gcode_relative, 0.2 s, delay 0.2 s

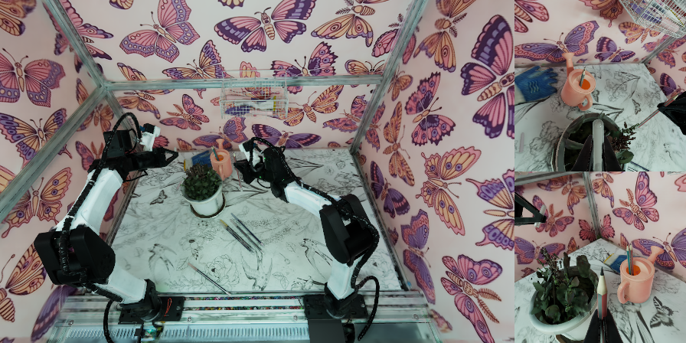R 434 21 246, 53 82 -22, 80 -57 -17, 6. L 443 246 297, 65 -61 -46, -40 -78 48, 8. Camera -119 -64 864, 64 1 -77, -1 -100 -2

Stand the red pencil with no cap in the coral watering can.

T1 G91 G1 X23.9 Y7.2 Z13.8 A1.5 B-4.3 C-0.7 S0.0
T2 G91 G1 X10.7 Y13.1 Z-20.1 A2.8 B3.5 C-0.3 S0.0
